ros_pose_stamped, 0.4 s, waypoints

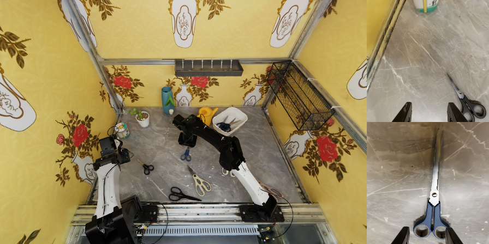R 360 55 63, 4 5 -100, -23 -97 -6, 38. L 248 403 149, 53 17 -83, 31 -95 0, 38. Camera -126 69 888, 63 1 -77, 0 -100 -1
right_pose: {position: {x: 0.3602, y: 0.0549, z: 0.0627}, orientation: {x: -0.993, y: 0.115, z: -0.018, w: 0.027}}
right_gripper: {position: 0.0377}
left_pose: {position: {x: 0.2482, y: 0.4029, z: 0.1488}, orientation: {x: -0.945, y: -0.148, z: -0.287, w: 0.046}}
left_gripper: {position: 0.0380}

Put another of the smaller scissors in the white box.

right_pose: {position: {x: 0.3493, y: 0.0509, z: 0.0305}, orientation: {x: -0.993, y: 0.116, z: -0.001, w: 0.006}}
right_gripper: {position: 0.0380}
left_pose: {position: {x: 0.2483, y: 0.4030, z: 0.1480}, orientation: {x: -0.947, y: -0.144, z: -0.283, w: 0.046}}
